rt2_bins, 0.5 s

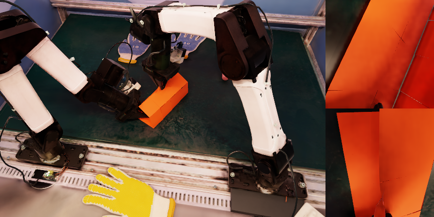R 258 21 82, -1 0 -100, -51 -86 1, 9. L 184 58 12, 12 -75 -65, 10 -64 76, 0. Camera -302 -73 657, 62 10 -78, 15 -99 -1

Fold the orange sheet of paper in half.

0 128 128 140 127 128 128 167 128 129 141 129 128 128 255
